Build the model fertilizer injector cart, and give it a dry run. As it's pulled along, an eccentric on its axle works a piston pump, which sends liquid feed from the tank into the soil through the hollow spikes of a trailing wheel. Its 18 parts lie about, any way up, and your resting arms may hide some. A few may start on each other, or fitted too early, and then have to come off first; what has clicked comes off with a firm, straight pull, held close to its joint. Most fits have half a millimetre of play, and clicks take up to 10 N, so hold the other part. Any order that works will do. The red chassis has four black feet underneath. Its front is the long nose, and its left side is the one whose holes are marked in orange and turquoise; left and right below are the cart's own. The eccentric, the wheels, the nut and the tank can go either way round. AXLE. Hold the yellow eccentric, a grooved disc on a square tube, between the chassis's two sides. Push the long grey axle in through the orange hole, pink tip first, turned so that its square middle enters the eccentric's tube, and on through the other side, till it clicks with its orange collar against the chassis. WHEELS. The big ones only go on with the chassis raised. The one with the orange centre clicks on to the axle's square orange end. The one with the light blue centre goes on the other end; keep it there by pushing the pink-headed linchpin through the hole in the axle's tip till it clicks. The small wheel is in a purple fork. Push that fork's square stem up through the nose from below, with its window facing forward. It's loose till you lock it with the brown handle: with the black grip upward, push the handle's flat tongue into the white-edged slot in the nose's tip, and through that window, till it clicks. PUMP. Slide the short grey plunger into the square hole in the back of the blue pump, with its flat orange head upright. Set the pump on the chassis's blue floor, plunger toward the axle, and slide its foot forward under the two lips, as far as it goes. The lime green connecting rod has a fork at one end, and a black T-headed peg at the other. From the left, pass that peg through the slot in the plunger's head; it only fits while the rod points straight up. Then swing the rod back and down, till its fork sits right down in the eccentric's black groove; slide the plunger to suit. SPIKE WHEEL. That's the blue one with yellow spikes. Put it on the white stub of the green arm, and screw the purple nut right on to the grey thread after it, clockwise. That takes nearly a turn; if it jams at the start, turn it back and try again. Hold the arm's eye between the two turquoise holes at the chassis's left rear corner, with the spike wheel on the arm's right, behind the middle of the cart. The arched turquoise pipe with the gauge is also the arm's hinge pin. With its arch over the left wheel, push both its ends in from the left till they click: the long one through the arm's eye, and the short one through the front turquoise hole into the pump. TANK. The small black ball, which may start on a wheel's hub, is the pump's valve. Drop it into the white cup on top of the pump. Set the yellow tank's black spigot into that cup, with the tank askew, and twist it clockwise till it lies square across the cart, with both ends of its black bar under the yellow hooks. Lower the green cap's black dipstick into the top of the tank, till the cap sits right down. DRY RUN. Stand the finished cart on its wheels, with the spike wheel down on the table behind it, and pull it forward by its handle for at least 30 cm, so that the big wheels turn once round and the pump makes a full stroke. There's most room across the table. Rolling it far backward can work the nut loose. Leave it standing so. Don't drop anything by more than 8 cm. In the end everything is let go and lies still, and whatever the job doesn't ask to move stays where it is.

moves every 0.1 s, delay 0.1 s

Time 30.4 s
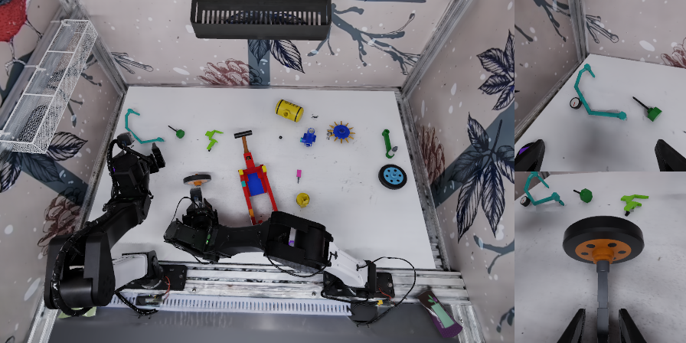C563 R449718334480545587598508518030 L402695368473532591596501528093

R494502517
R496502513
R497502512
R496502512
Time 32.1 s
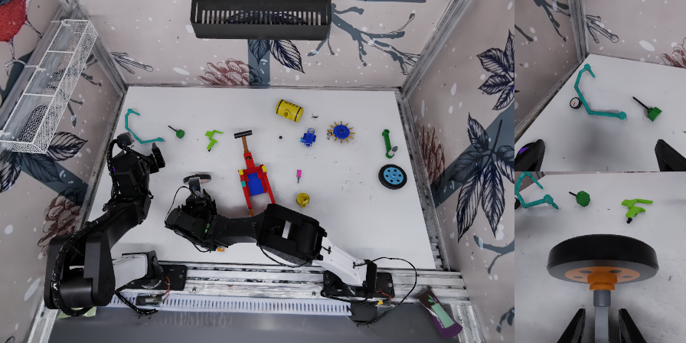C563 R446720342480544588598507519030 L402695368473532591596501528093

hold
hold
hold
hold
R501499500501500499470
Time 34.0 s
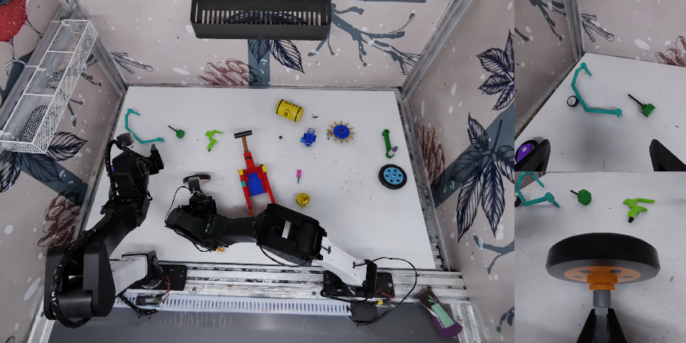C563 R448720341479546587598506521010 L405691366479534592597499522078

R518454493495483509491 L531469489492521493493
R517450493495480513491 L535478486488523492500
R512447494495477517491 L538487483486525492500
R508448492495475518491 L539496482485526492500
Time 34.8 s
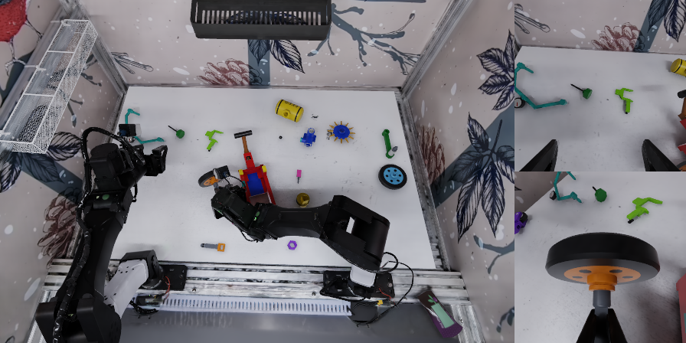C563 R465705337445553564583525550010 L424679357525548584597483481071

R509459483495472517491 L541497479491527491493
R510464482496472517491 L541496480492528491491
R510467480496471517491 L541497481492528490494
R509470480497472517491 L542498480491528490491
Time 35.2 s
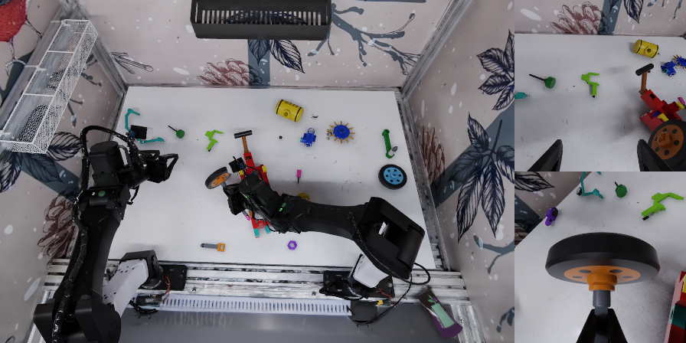C563 R473700335429552547569538562010 L434679351548552571588473461060

R507471480498473517491 L541497479492528490494
R506472479499474517491 L543495478493529490491
R506473479500475517491 L542494478493528490494
R507474480501476516491 L542494477493528489495
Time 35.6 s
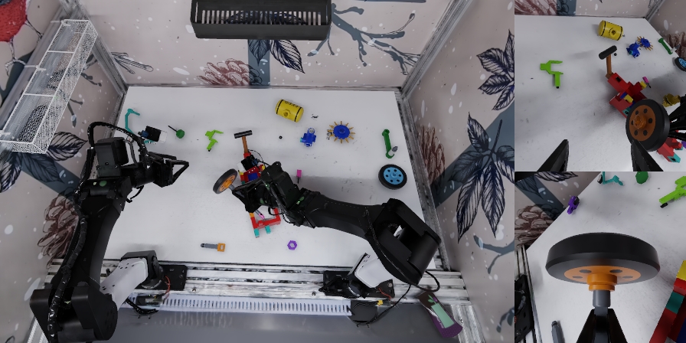C563 R479700332418549529553549569010 L445680345567553551573461444049

R507475481501476516491 L540494477493528489500
R508476481501476516491 L539497477493528488500
R509478481501476516491 L539498477492527488500
R511482480501476516491 L539502477493527488500
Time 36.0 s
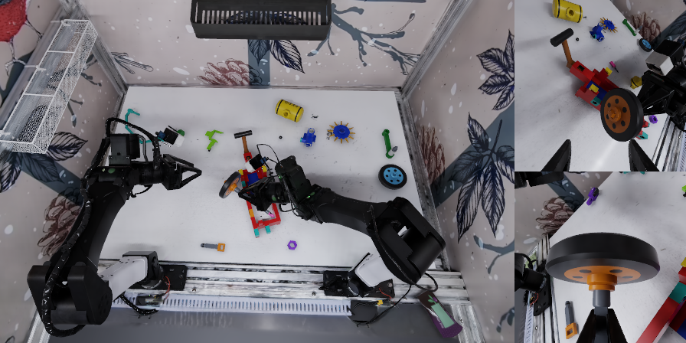C563 R483699331410542513538558573010 L455681339582550527554450432048

R512485479501476515491 L538503477493526488500
R513490478500475514491 L534506479494524488500
R513492478499476513491 L529505482495521489500
R512492479499478513491 L524503486496518490500
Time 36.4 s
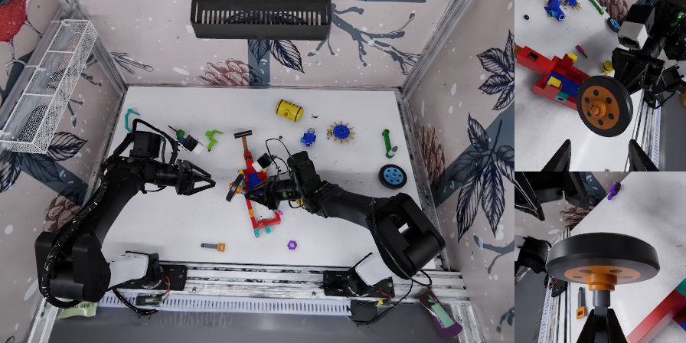C563 R488699329406534498521563575010 L465686333589545503533440427048

R509491480500481511491 L518499489498513491500
R508491481500483510491 L515497491498511492500
R508491482500484509491 L513496492498509492500
R508491485500486509491 L512498493497509493500
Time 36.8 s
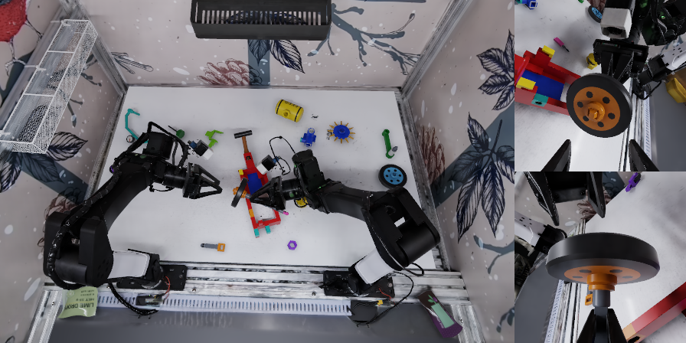C563 R491700326405528486508566575010 L469689330591541493522438425048

R507490487500487508491 L511498494497508493500
R506489489500488508491 L511497494497508494500
R505488490500488508491 L511497494497507494500
R506489490500488509491 L511497494497507494500
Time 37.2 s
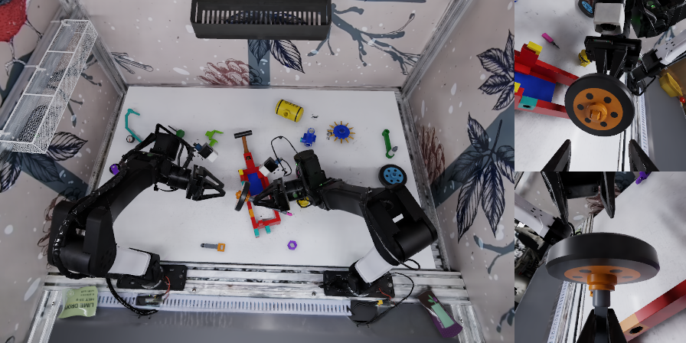C563 R493701325406526480502567574010 L472691329591539486516436425048

R505489489500490508491 L508496495497506494500
R503489489500491507491 L506495496497504495500
R501487490500493507491 L505493498497503495500
R501487492500493507491 L504492497497502495500
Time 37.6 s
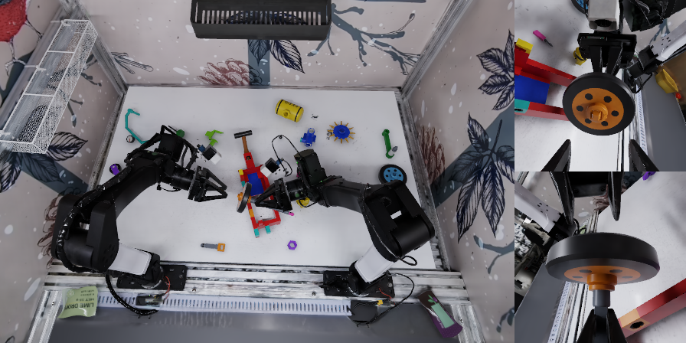C563 R494702324406524476498567574010 L473692328591538484513436425048

R500487493500494507491 L504492498497502496500
R500487494500494506491 L504493498497502496500
R500488495500495505491 L503494498498502497500
R500491496500496504491 L502497498498501498500
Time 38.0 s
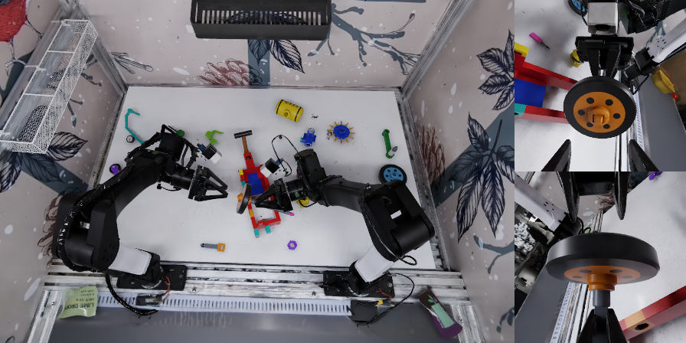C563 R494700323406521473494567574010 L474690328592536482511435425048

R501495496500498503491 L501498498
R501498497
hold
hold
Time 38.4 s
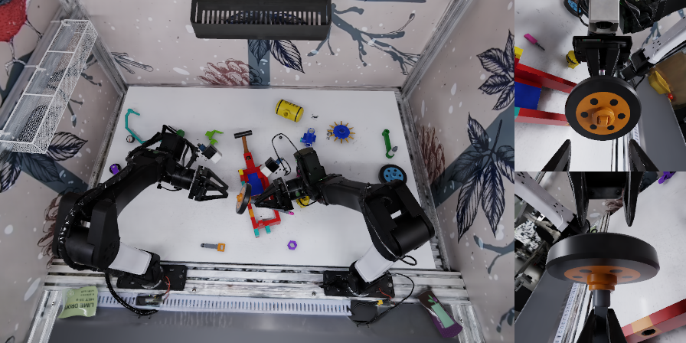C563 R494698322406519471490566574010 L474689328592534481509433426048

hold
hold
hold
hold
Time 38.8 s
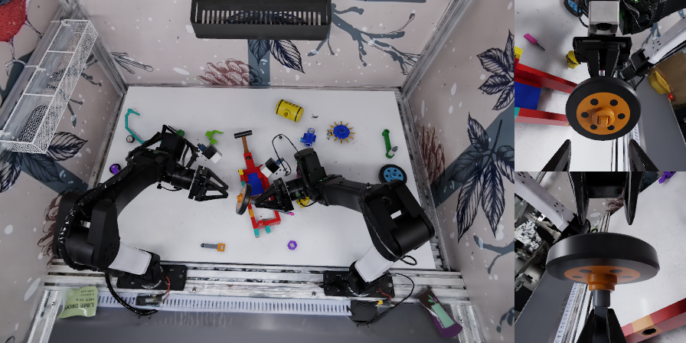C563 R494699322406519471490567574010 L474689328592534481509433426048

hold
hold
L504502499501500500500
L507503497
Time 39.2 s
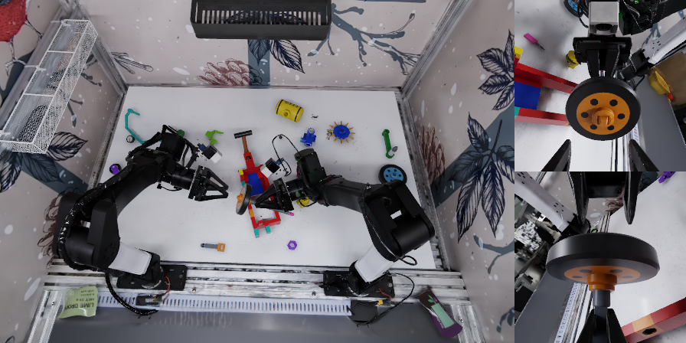C563 R494699322406518471490567574010 L474689328592534481510433426048

L512505496503500499500
L513507495503499499500
L513505497504499499500
L508503501504498500500
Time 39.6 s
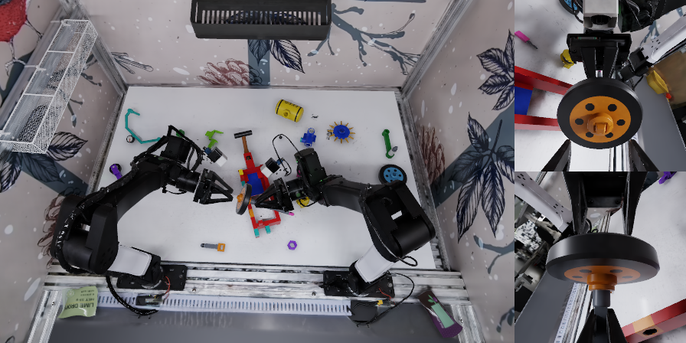C563 R494698322406518471490567574010 L478691325592533479507433427048

L507503504504498500500
L506505503504498501500
L507506501503498501500
L506506501503498502500
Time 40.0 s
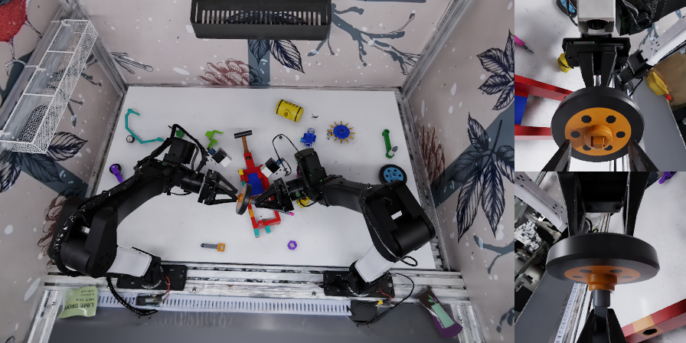C563 R494698322406518471490567574010 L481691325592532479506433426048

L505505502504498502500
L504505502504497501500
L502505502504497501500
L500505502504498501500
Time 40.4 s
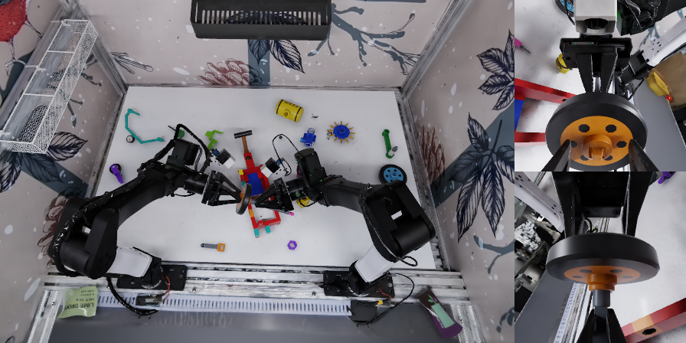C563 R494698322406519471491567574010 L483692324592532479507432427048

L499502503504498501500
L499502503504498501500
L499502503504498501500
L499503503504498501500
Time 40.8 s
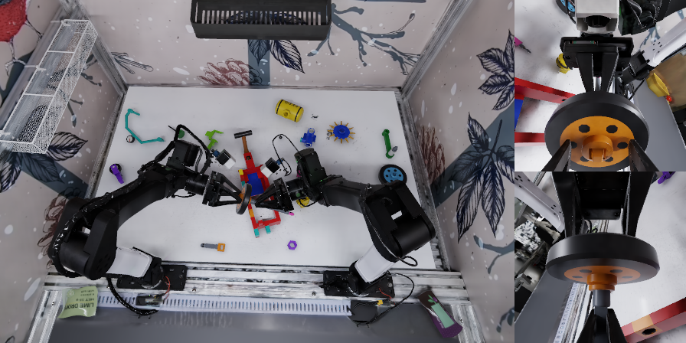C563 R494698322406519471491567574010 L483692325593532480507433426048

L498503501503499501500
L499502501
hold
L499501500501500501460
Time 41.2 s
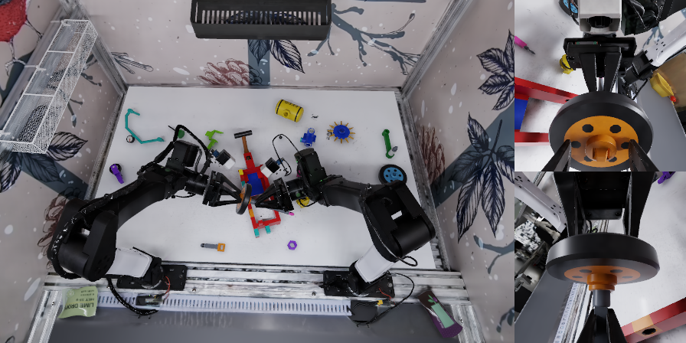C563 R494698322406519471491567574010 L483693325592533482509435425048

L499500500501500500460
L499500499501500500473
L499500500500500500476
L500500500500500500476
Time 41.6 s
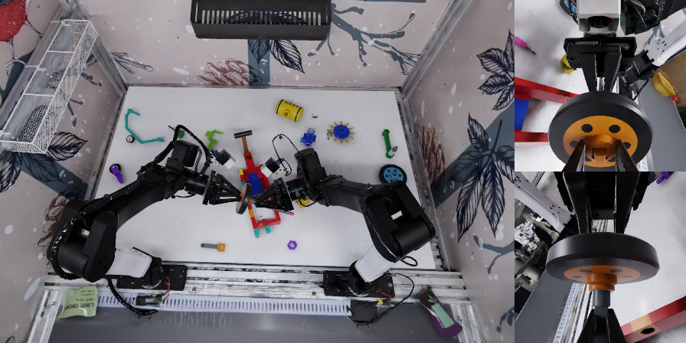C563 R494699322406519472491566574010 L483693325592534482509435424025

L500501499500500500476
hold
hold
hold
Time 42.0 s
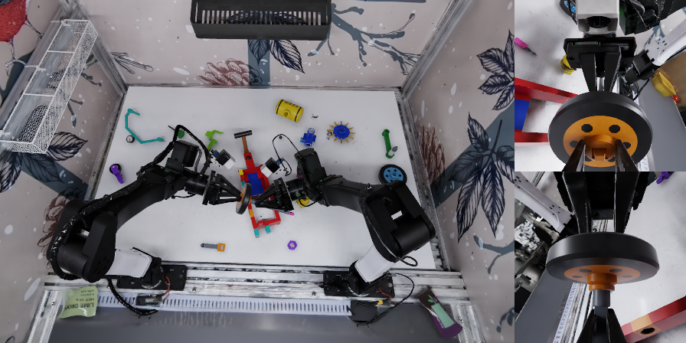C563 R494699322406519472491566574010 L483693325592534482509436424025

hold
R501500499 L499501500
R501501499498500500491 L498501501
R502502498 L497501501499499501490
R503502498497500499491 L497501501
R503502499497500499491 L497500502
R503503499496500498491 L496500503499498501490
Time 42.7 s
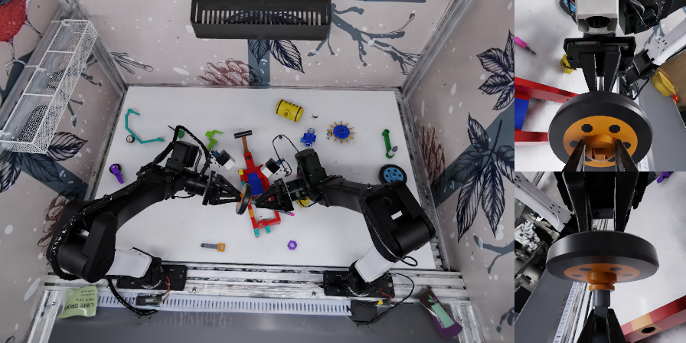C563 R494699322406519472491567574010 L483693325592534482508436424025

R504504498496500498491 L495500503
R504504498495501498491 L495501504499498502490
R505504498494501498491 L494500505499497501490
R505505499494501498491 L494500506500497501490
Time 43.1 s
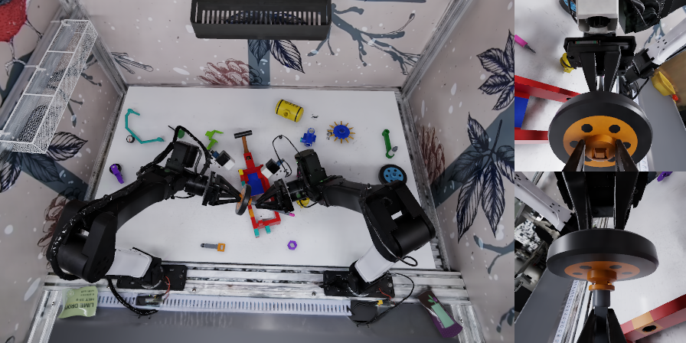C563 R494699321406520471491567574010 L483693325592534482509435424025

R505505499494501498491 L494500507500497502490
R506506498493501497491 L494500507500497502490
R506506497493501497491 L493500507500496502490
R507507497492501497491 L493500508500496502490
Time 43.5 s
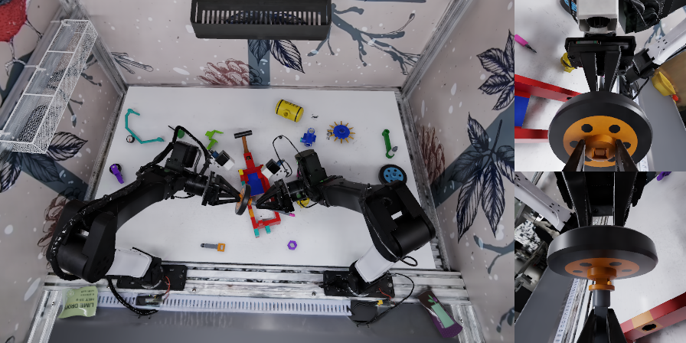C563 R495700321406520471492567573010 L482693325592534482509435424025

R505504499494501498491 L493499507500497502490
R503502500496501499491 L492498506500498501490
R502500500497500499491 L491497505
R500499501498500500491 L490496504500499500490
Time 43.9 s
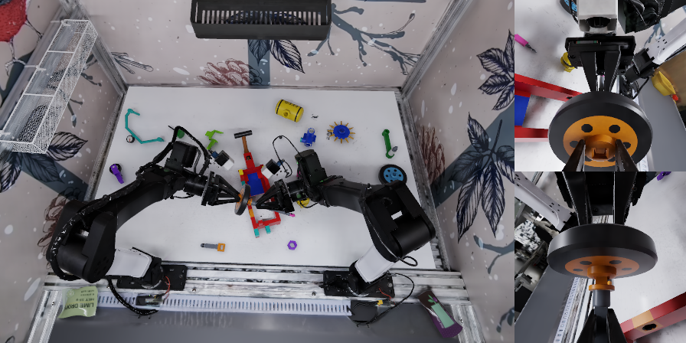C563 R495700321406520471492567573010 L482693325592534482509435424025

R499497502500500500491 L491495503
R497495503501500501491 L492494503500501500490
R498495503 L494494503
R498495504 L496495503
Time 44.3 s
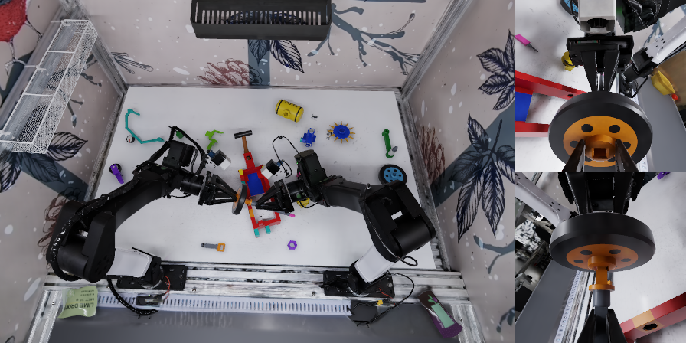C563 R494700321406520471491567573010 L479692325592534482509436424025

R498495504 L498496502
R498496504 L499497502
R498496504 L499497502
R498496504 L499497503
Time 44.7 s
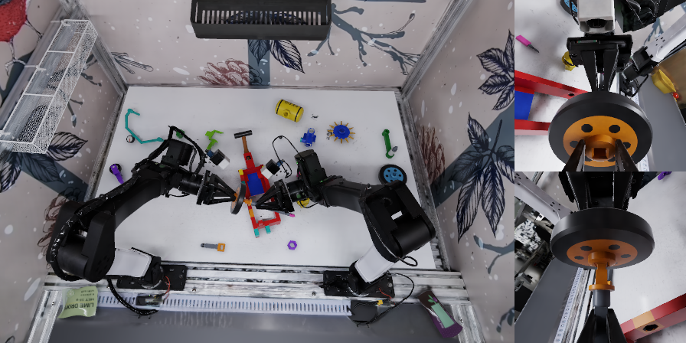C563 R494699321406519471491567573010 L479692325592535482509437423025

R498496504 L500498503
R499497503 L500499502
R499498502
R499498502
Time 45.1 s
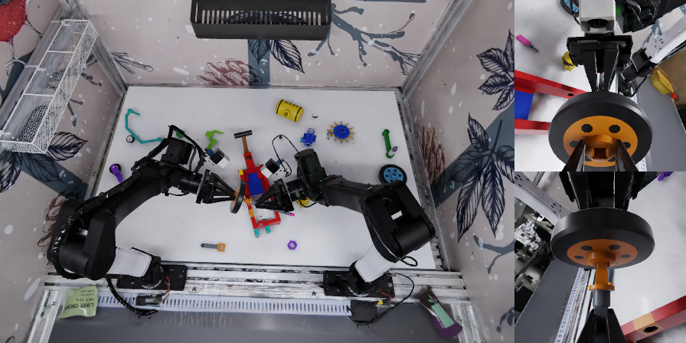C563 R494699322406519471491568573010 L479691325592534481508435424025

R499498502
R499498502
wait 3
L497499500
L494498501
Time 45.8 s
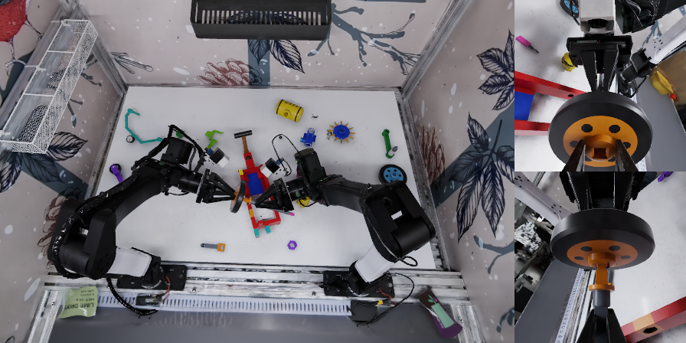C563 R494698322406519471491567573010 L479691326592534481508435424025

L491497501
L489498500
R501502498 L489499499
R501502498 L490499499
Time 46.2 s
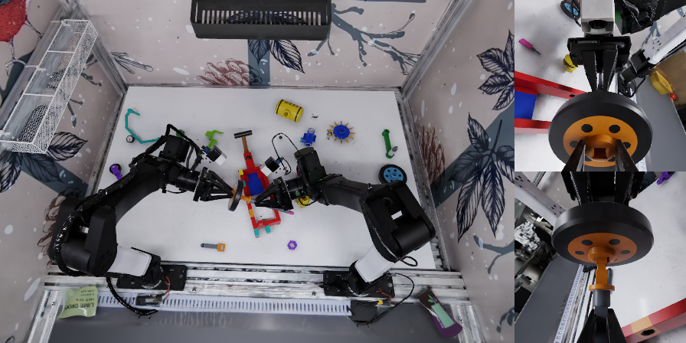C563 R494698323406519472491566574010 L477690327593533481508436424025

R501502498 L490499498
R501502498 L489498498
R501502498 L491498498
R501502498 L494498498
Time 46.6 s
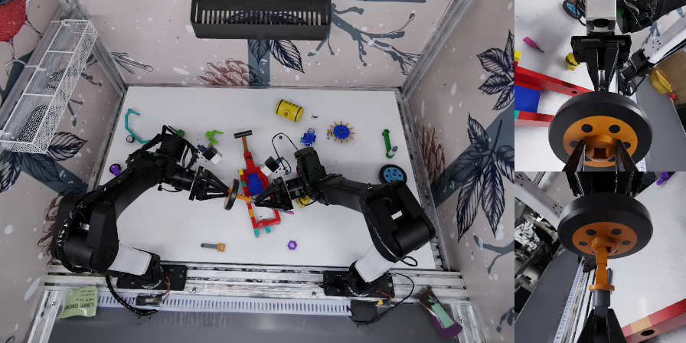C563 R494698323406519471491566574010 L474690327592534482509435424025

R501502498 L498497497
R501503498 L499497498
R501503498 L499497499
R501503498 L499497500
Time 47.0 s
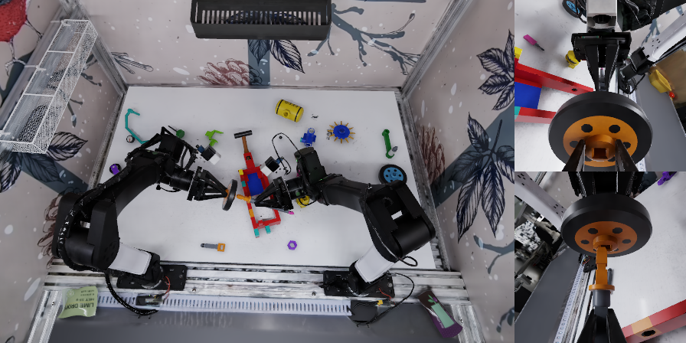C563 R494698323406519471491566574010 L473690327592534481508435424025

R501502498 L499497500
R501502499 L500497501
hold
hold
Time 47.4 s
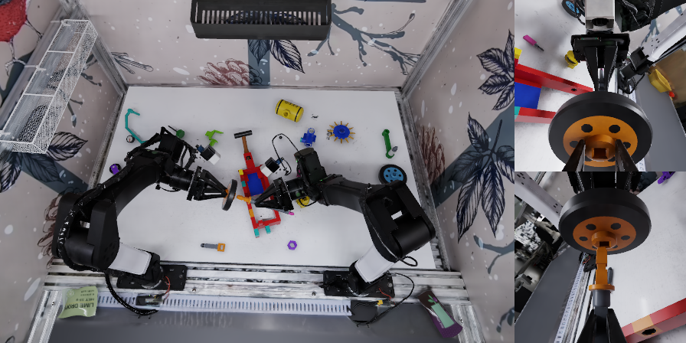C563 R494698322406519471491567574010 L473689327592534481508435424025

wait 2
R499499497503501498491 L497501502500499503490
R498497494505503497491 L494502505501499506490
R495495489511506493491 L487506511502500511490
R492494486515508490491 L482511515503501516490
R489496485517511487491 L477518518502501521490
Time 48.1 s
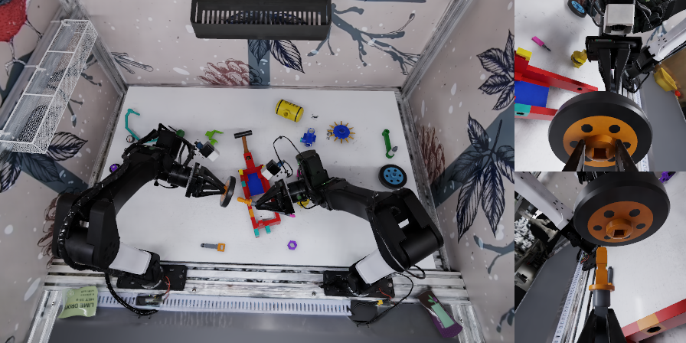C563 R493695318406524475494559580010 L471688332590541484513440421025

R490502488518513485491 L473524516501501525490
R491509489517516483491 L471525515501502527490
R492512492517517482491 L470526516501502528490
R493514494517518483491 L469526516501502529490
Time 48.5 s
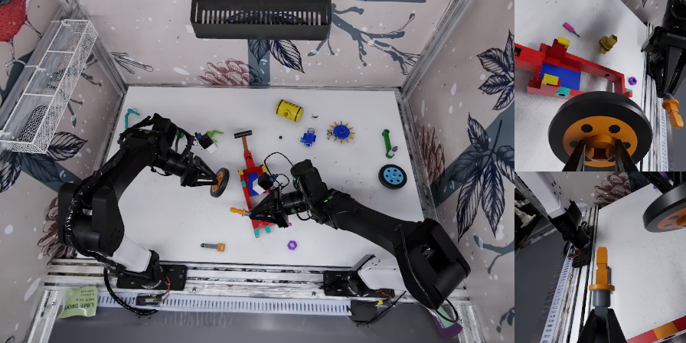C563 R489693309409539487505542591010 L464692340578561487526449418025

R494514497517519484491 L468526517500502529490
R496516500515518485491 L466526517500501529490
R497516502514518486491 L466526518500501529490
R498516505514517488491 L465525518501501530490
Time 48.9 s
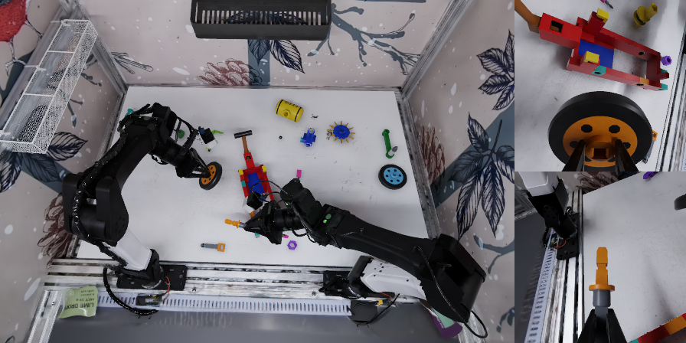C563 R487696303415552503518525595010 L456697347560580491537462415025

R498516504514516489491 L465525519501501530490
R498518506512515492491 L465524519501501530490
R498519508511514494491 L465524519501500530490
R498520509510513495491 L465523520501500530490
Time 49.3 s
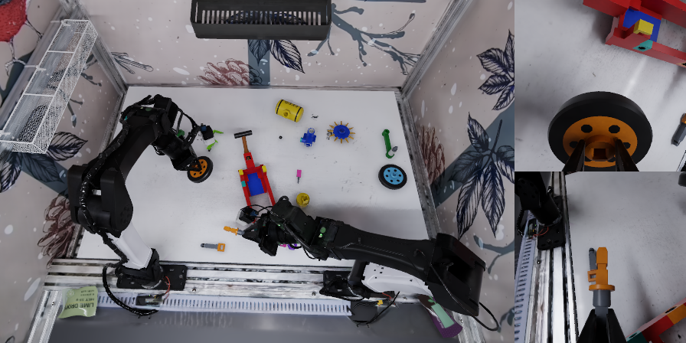C563 R486702300422560515527512596010 L447702355537593496545478414025

R495519508510512497491 L465522520501500530490
R493515507509511499491 L468524519501500529490
R492513508508510501491 L469526518502500528490
R492509509507509502491 L477533513501500521490
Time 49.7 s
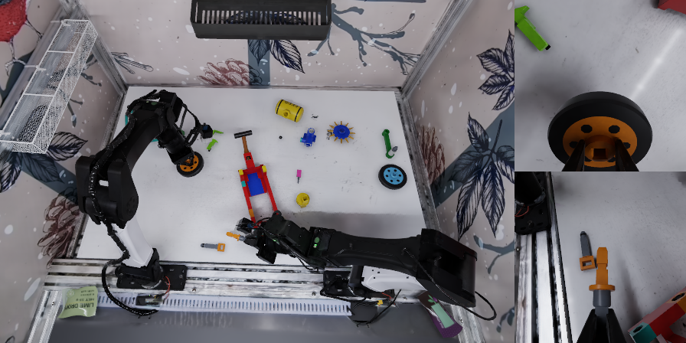C563 R487710298427565522531504595010 L438707362513599499548493413025

R492507509507508503491 L485537510501500515490
R492501509505507503491 L491531505500499509490
R492502508505507503491 L495524500499499506490
R492503507505507503491 L497515499499499505490
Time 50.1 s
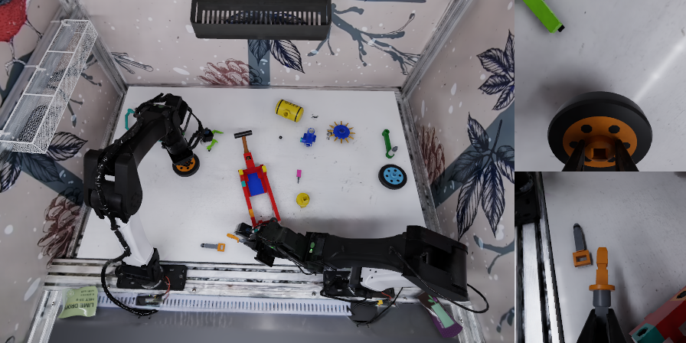C563 R486714299429565526534500594010 L435714365503600501548499413025

R492507505505506503491 L498512498499499504490
R494510505504506502491 L498512496498499504490
R494508506504506503491 L499512495498499504490
R493505507503506504491 L499510495498500503490
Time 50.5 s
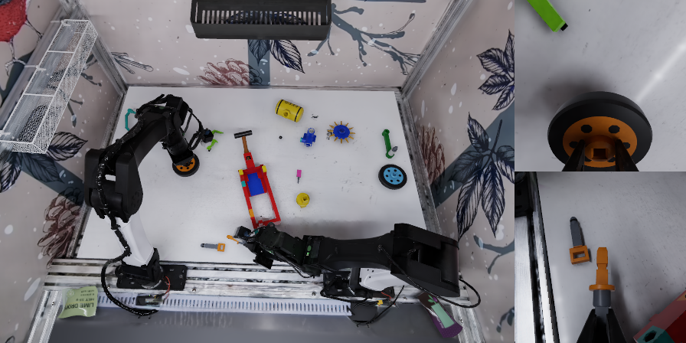C563 R486719298430566528535497594010 L435715365502600502549501413025

R493504507503505505491 L499507497
R493503507503505505491 L498504499
R493502506502505504491
R493502506502505504491
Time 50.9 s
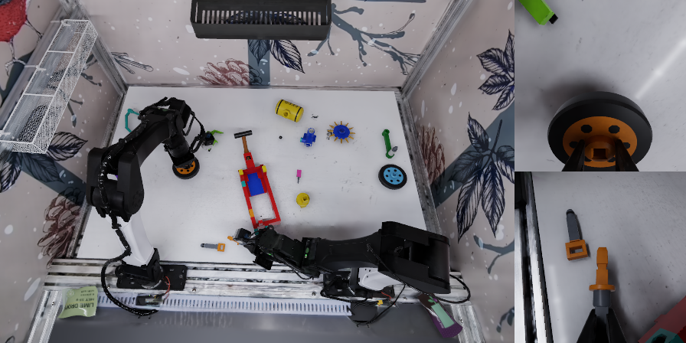C563 R486722298431566529535496593010 L434717364500600501549501413025

R493502506502505504491
R494503506502505504491
R495501505502504504491
R494498505502504504491
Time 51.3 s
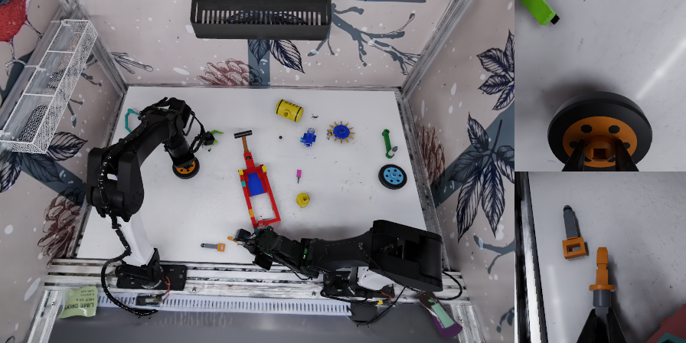C563 R486724298431566529536496593010 L434717364500600501549501413025

R494496505502504504491
R494496505502504503491
R495497505502504503491
R495497505502504503491
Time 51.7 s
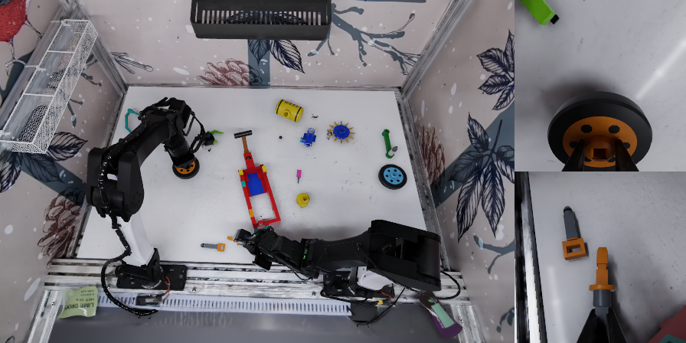C563 R485723299430565530536496593010 L434717364500600501549501413025

R496497505502504502491
R497496504501503502491
R498497503
R498497502
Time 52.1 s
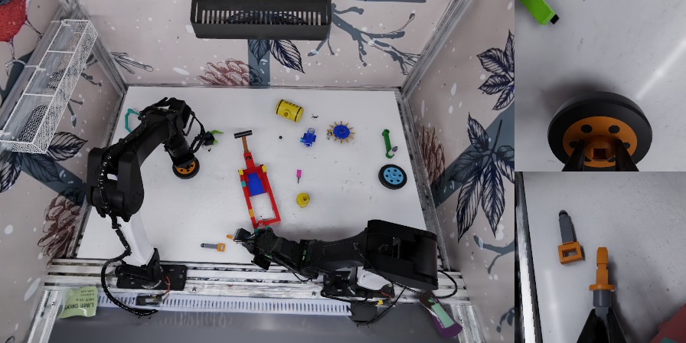C563 R485723300430563533539495592010 L434717364500600501549501413025

R498499501
hold
hold
R499498500
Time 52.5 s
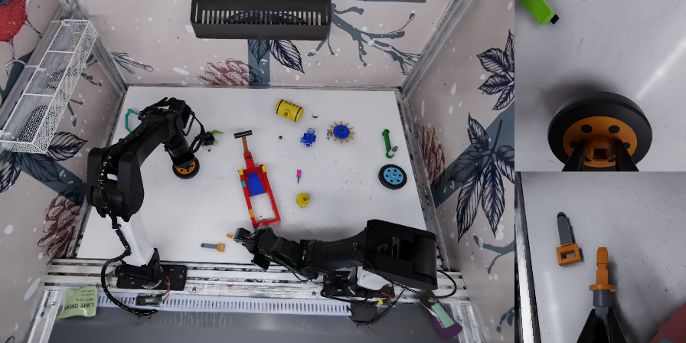C563 R485723300430563533539495592010 L434717364500600501549501413025

R498498500
R498498500
hold
hold
hold
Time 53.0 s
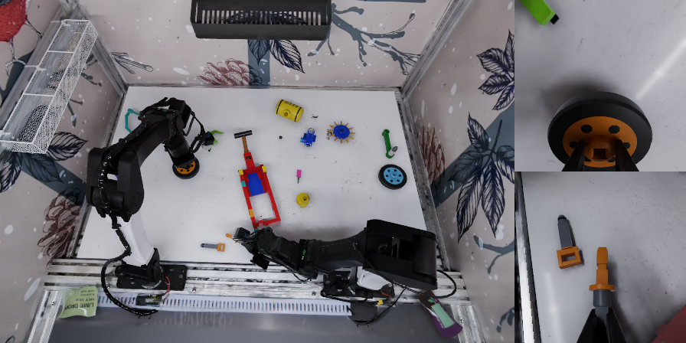C563 R484723300430563534540495592009 L434717364500600501549501413025

hold
R500504499 L501502500
R500507500499500500491 L501505500
R500509500 L501506500
R500508500498499501491 L501507502
R500507499 L502509504
R501506499 L502508504
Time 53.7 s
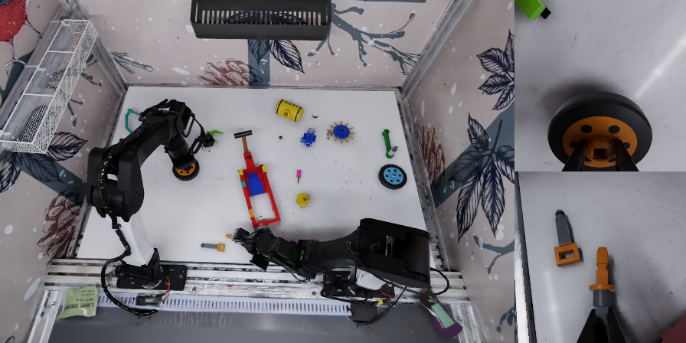C563 R484725300430563533539496592009 L434718364500600500549500413025

R502506499 L502509504
R504505499 L502508504
R504504499 L502506504
R505505499 L502505504
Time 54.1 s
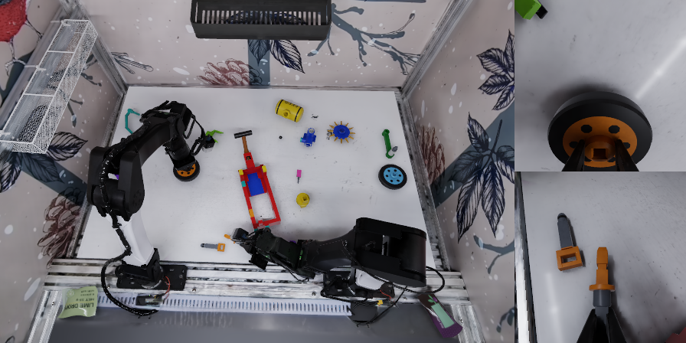C563 R483725300429562533539496592009 L434720364500600500549500413025

R505505499 L502503503
R505505499 L502503503
R504504500 L502503503
R502502500 L502503503
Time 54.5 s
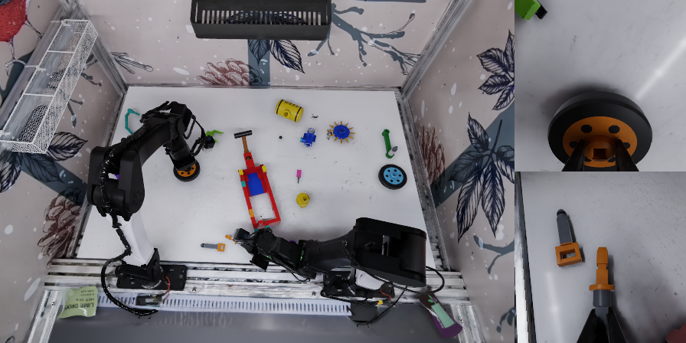C563 R484726300429563532539497592009 L434720364500600500549500413025

L502502503
L502501502
hold
hold
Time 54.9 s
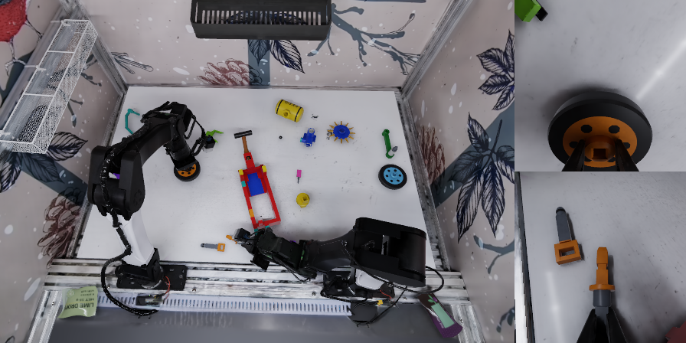C563 R484726300429563532539497592010 L434721364500600500549500413025

R500500500500500499521 L501500500500500500522
R500500500500500499521 L501500500500500500522
R500500500500500499517 L501500500500500500520
hold
